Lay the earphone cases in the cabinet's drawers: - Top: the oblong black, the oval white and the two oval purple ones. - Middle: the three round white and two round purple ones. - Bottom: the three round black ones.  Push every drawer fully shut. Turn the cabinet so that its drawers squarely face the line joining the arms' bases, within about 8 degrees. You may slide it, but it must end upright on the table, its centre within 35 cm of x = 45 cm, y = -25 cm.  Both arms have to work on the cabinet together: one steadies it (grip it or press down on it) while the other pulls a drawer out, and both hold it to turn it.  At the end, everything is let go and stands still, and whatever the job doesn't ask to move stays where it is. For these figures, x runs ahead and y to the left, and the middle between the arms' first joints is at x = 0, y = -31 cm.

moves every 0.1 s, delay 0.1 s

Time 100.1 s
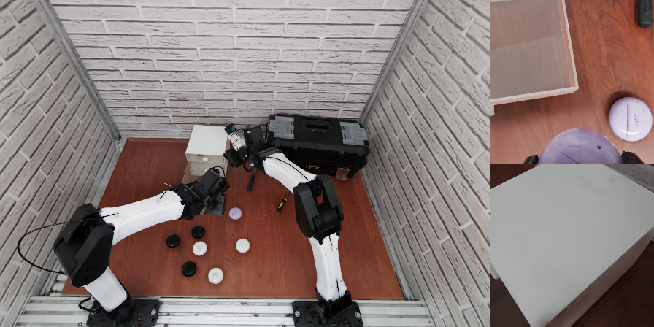C552 R489682404443558558573503568043 L478695357515585550598494481050

R529496477503505500500 L494474540505497492490
R530497478503505500500 L496481544505497493490
R530499478503505500500 L499489544504498493490
R530500479502505500500 L502491546504498493490
R528500481502505500500 L502487546506498492490
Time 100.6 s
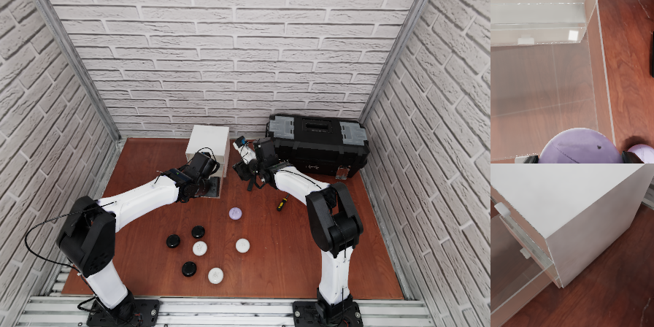C552 R499687392446561558575503566043 L473692371516583553599489488050

R525499484502504500500 L504484544507498492490
R519496490503504500500 L505483536507499493490
R514494495503503500500 L506483531506500494490
R510492499503502500500 L506484527506500494490
R509492500503502500500 L505485525505500495490
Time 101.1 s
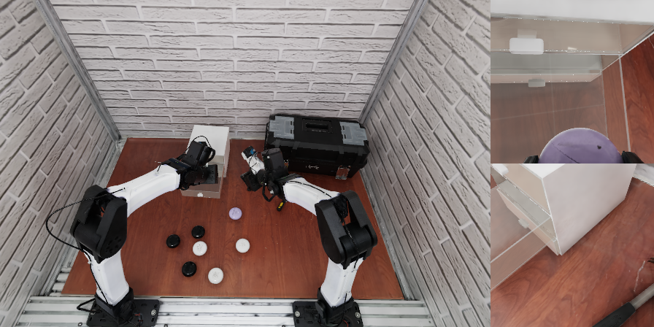C552 R506690385448562559577503564043 L471692385519581556598483492050

R509492501503502500500 L505486522505500495490
R508493500502502500500 L505486520505500496490
R507492501502502500500 L505486516505500496490
R507492502 L505485516505500496490
R506492502502502500500 L505485517505500496490
